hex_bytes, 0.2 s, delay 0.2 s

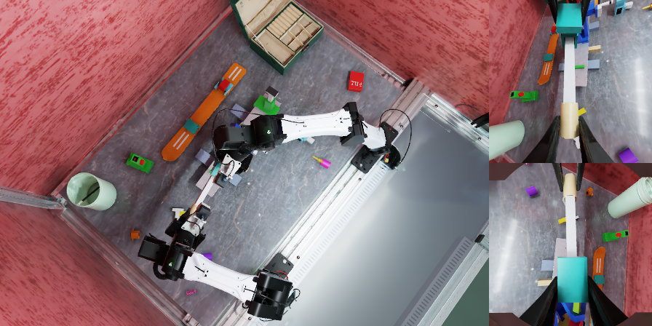R -64 1120 222, -50 83 -27, -81 -34 47, 36. L -154 1143 80, 12 68 72, 82 35 -46, 23. Camera 1323, 0 98 20, 100 0 0

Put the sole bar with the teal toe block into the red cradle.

8297FF80D7F07F9800FFF8087F980080181B81DFFF
